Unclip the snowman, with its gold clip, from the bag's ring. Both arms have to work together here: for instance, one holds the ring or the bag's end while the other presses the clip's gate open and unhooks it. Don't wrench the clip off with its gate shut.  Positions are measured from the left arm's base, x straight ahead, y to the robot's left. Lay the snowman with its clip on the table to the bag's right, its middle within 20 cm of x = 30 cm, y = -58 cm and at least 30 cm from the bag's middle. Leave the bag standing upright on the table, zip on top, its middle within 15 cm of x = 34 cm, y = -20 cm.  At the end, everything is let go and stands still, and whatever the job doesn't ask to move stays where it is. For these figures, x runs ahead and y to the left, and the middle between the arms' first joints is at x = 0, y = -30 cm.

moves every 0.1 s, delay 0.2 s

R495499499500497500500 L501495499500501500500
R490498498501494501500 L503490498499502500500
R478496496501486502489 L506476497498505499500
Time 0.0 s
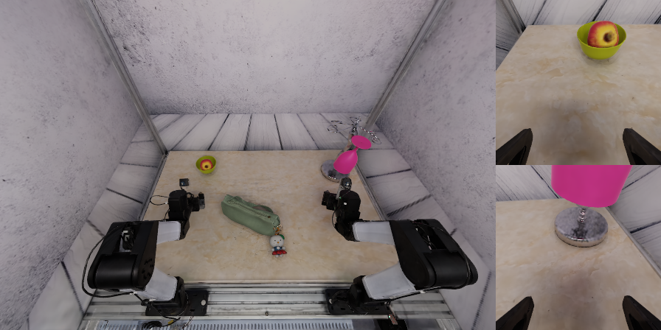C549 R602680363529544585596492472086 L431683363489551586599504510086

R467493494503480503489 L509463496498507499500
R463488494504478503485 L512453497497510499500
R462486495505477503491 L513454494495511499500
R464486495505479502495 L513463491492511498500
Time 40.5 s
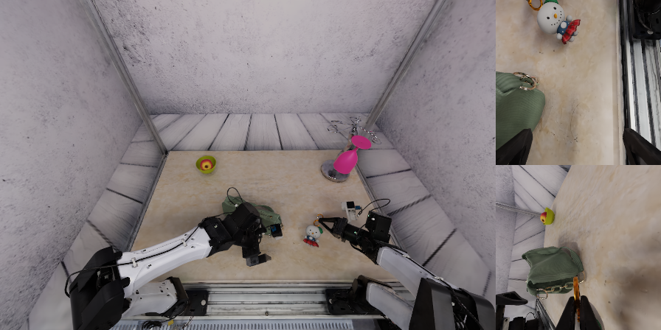C549 R573677331430538561548588500003 L516670304564576506509500400086

R524495518501503499498
R527496519500503500498
R534499524499506500498
R527498519499504500498
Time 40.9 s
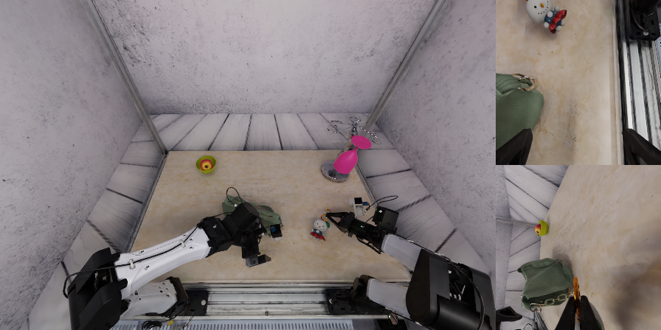C549 R583679337435541564549587495003 L516669303565576505508499400086

R526498518499504500498
R529500520499505500498
R533501523498506500498
R524501517499504500498
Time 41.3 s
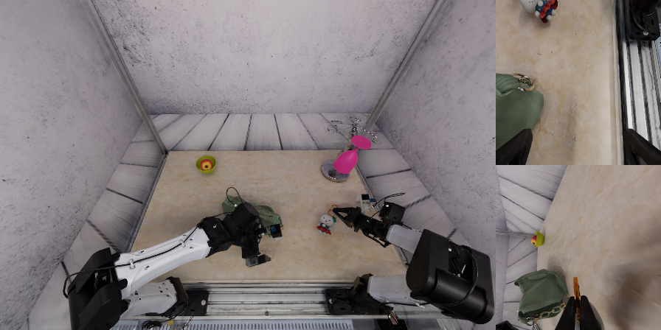C549 R592680343439542567549587490003 L516669303565576505508499400086

R520503514499503499498
R518506511499503499498
R520508512499503499498
R517505510500503498498
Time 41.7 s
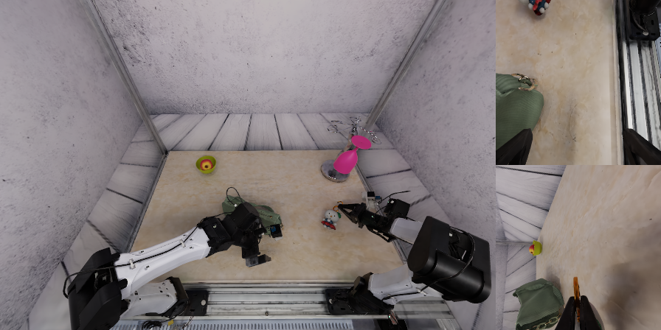C549 R599682348442543569547587486003 L516669303565576505508499400086

R514504509
R511505507
R510507507
R510507506
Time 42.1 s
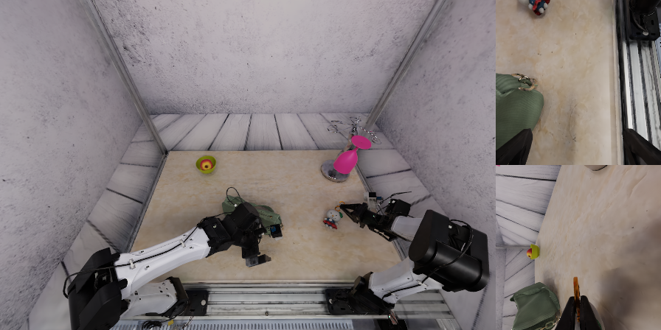C549 R603685349443544569547587484003 L516669303565576505508499400086

R509505506
R509504506
R509505506
R508503505
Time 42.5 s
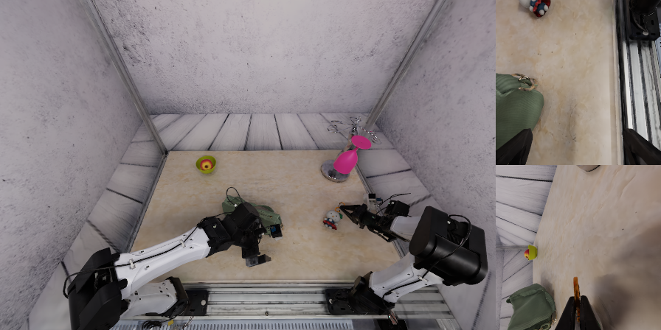C549 R604688349443544570547587483003 L516669303565576505508499400086

R507501505
R506498505501500499524
R506498505501500499524
R505498505501500499517
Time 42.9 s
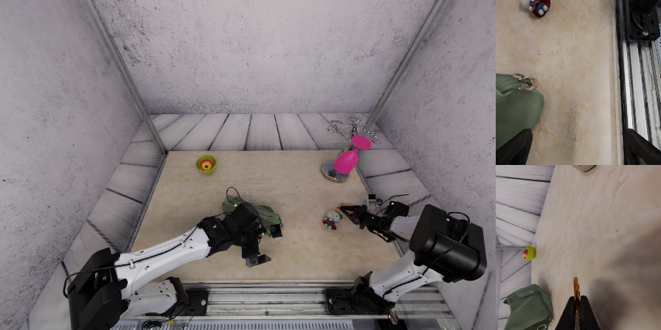C549 R605689350444544570547586483006 L516669303565576505508499400086

R504498504
R503499502
R502499501
hold
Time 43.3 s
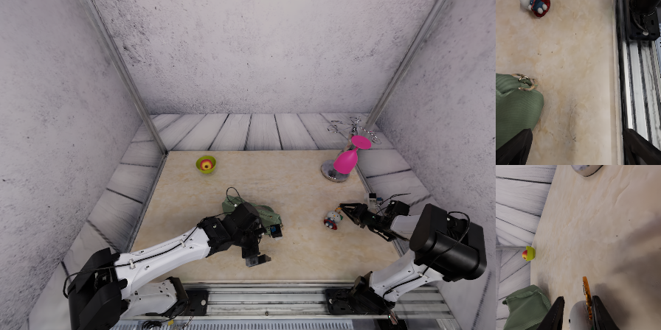C549 R606689351444544570549586485026 L516669303565576505508499400086

hold
hold
hold
R503498495
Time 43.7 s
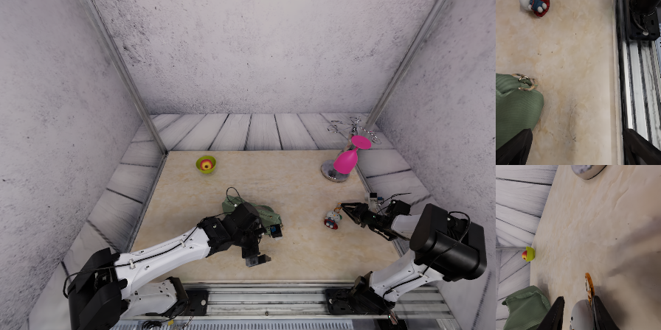C549 R606688351444544570549586485026 L516669303565576505508499400086

R507494491
R512485485500500500511
R512476481501499501511
R509469480502498501512
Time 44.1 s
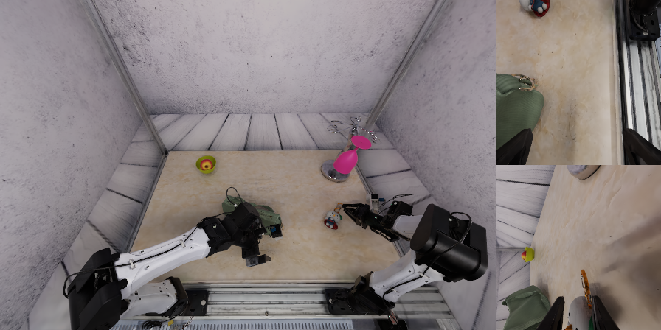C549 R608689349445545570548586482028 L516669303565576505508499400086

R505466481502497501507
R498476486501497502500
R493485490501497502500
R491492493500497502500
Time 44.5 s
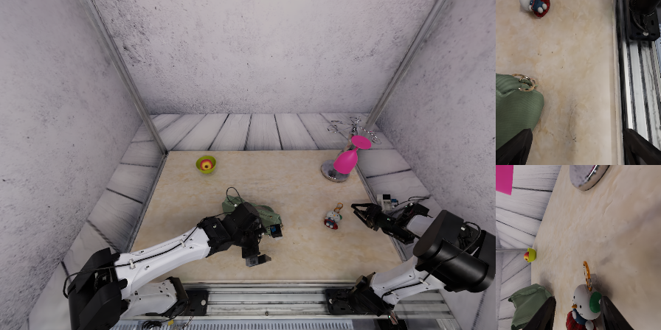C549 R614682345446546571549585483042 L516669303565576505508499400086

R493493496
R495492498
R497492499
R498492500
